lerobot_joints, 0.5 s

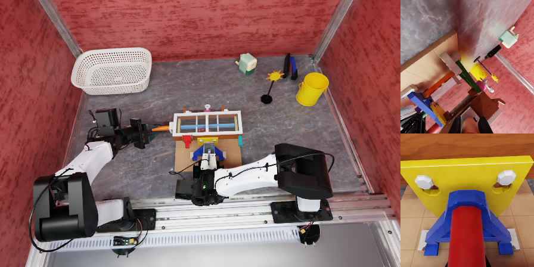R joints 83 108 62 -36 59 83, 188 9 69, 86 -5 -51, -7 -100 -1, 14. L joints 3 73 33 -7 53 -90, 294 185 123, 45 -77 -45, 74 4 67, 16. Camera -133 34 831, 49 0 -87, -5 -100 -2
{"right_j1.pos": 82.6, "right_j2.pos": 107.7, "right_j3.pos": 61.9, "right_j4.pos": -36.3, "right_j5.pos": 58.9, "right_j6.pos": 83.0, "right_grip.pos": 16, "left_j1.pos": 3.4, "left_j2.pos": 72.9, "left_j3.pos": 32.7, "left_j4.pos": -6.9, "left_j5.pos": 53.1, "left_j6.pos": -90.4, "left_grip.pos": 18}

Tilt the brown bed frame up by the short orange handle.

{"right_j1.pos": 83.4, "right_j2.pos": 107.2, "right_j3.pos": 61.5, "right_j4.pos": -37.1, "right_j5.pos": 58.4, "right_j6.pos": 83.6, "right_grip.pos": 0, "left_j1.pos": 2.3, "left_j2.pos": 70.9, "left_j3.pos": 35.3, "left_j4.pos": -11.7, "left_j5.pos": 50.0, "left_j6.pos": -89.5, "left_grip.pos": 0}
